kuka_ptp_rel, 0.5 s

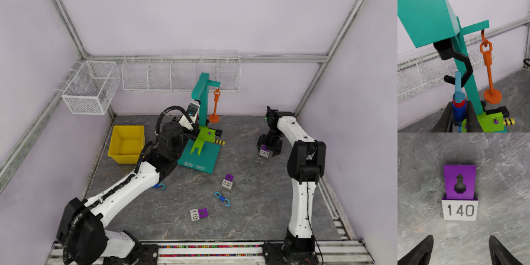R joints -1 135 117 -75 -1 25, 443 -305 47, -6 3 -100, -44 -90 0, 68. L joints -36 81 64 16 -17 16, 407 69 366, 94 -33 -2, -32 -91 -27, 15. Camera -102 56 877, 63 -1 -77, -1 -100 1

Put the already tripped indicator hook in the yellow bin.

R: GRIP(68.5)
L: PTP_REL {A1 1.14, A2 -0.52, A3 1.90, A4 -2.68, A5 1.32, A6 0.98}
L: GRIP(0.0)
